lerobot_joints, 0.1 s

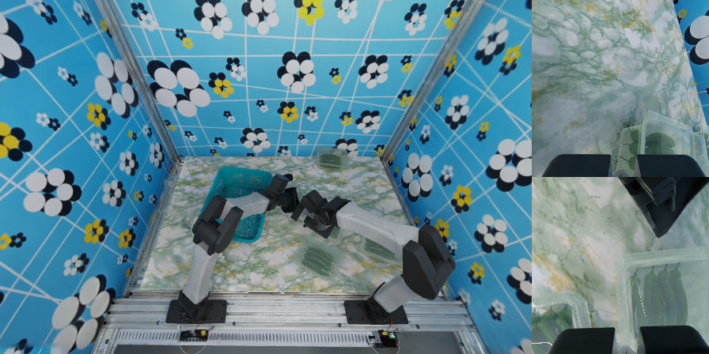R joints 38 92 64 -48 11 -20, 257 -163 78, 30 0 -95, 80 -55 25, 0. L joints -36 123 82 0 25 -39, 368 -87 53, 29 -75 -59, -29 -66 69, 0. Camera -123 60 875, 64 1 -77, 0 -100 -1
{"right_j1.pos": 38.0, "right_j2.pos": 91.7, "right_j3.pos": 64.1, "right_j4.pos": -48.5, "right_j5.pos": 11.0, "right_j6.pos": -19.8, "right_grip.pos": 0, "left_j1.pos": -36.4, "left_j2.pos": 123.4, "left_j3.pos": 82.3, "left_j4.pos": -0.1, "left_j5.pos": 25.3, "left_j6.pos": -38.6, "left_grip.pos": 0}

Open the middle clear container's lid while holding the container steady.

{"right_j1.pos": 40.4, "right_j2.pos": 92.2, "right_j3.pos": 63.9, "right_j4.pos": -47.6, "right_j5.pos": 13.3, "right_j6.pos": -17.8, "right_grip.pos": 0, "left_j1.pos": -36.4, "left_j2.pos": 123.4, "left_j3.pos": 82.3, "left_j4.pos": -0.1, "left_j5.pos": 25.4, "left_j6.pos": -38.6, "left_grip.pos": 0}
